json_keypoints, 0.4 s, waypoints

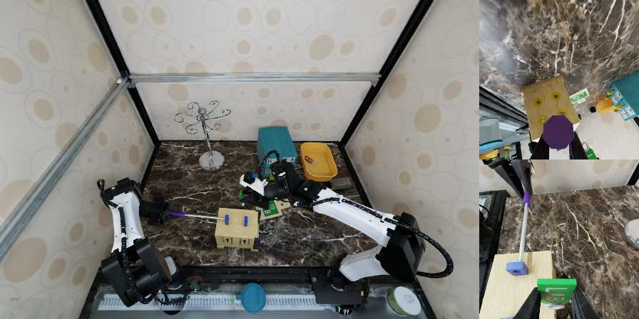R 232 49 235, 13 85 -51, 99 -16 -2, 30. L 190 308 173, 23 -55 -80, 94 -9 33, 17. Camera -137 68 883, 65 0 -76, 0 -100 1
{"right": {"points": [216.2, -52.9, 296.2, 207.1, 52.9, 235.1, 256.2, 45.0, 234.3]}, "left": {"points": [161.7, 373.9, 269.7, 207.3, 306.3, 179.6, 172.2, 309.6, 167.1]}}

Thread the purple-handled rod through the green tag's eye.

{"right": {"points": [170.0, -37.4, 290.0, 160.4, 78.8, 254.0, 205.1, 74.1, 255.0]}, "left": {"points": [161.7, 373.7, 269.8, 199.2, 307.2, 176.7, 180.5, 308.9, 170.1]}}
